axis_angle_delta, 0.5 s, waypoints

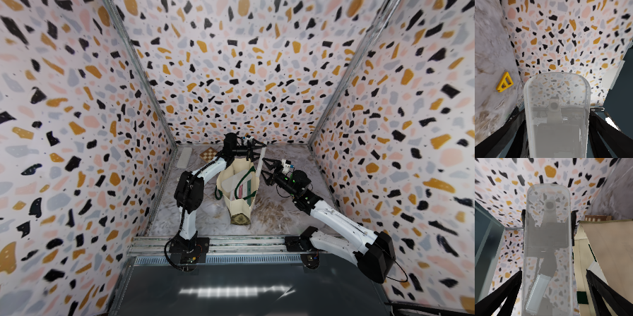R 290 -76 314, 75 66 -4, -3 -3 -100, 94. L 388 -84 321, 1 -100 -1, 1 -1 100, 74. Camera -131 66 885, 64 -2 -77, -1 -100 1

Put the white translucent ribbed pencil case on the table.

right position: 0.7 1.9 0.9; rotation: 0.78 -0.55 -0.29 1.2; gripper: 9.4
left rotation: -0.68 -0.60 0.42 0.3; gripper: 7.0
